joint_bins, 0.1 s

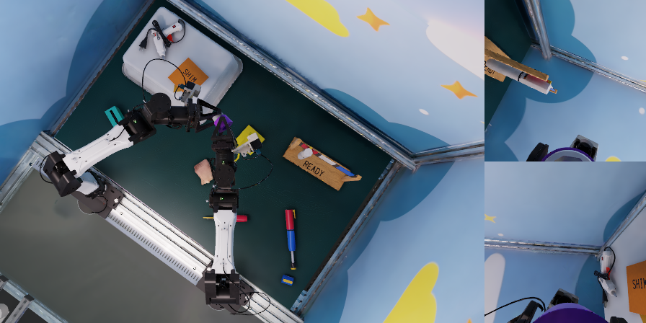R joints 36 99 74 21 -2 82, 444 18 315, 79 61 -8, 1 -15 -99, 50. L joints -19 96 81 -2 32 -99, 446 51 314, 59 -77 -26, 39 -1 92, 56. Camera 313 -144 1471, 6 4 -100, 58 -81 0

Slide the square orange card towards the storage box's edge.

128 128 128 128 128 128 121 131 122 124 126 130 130 158
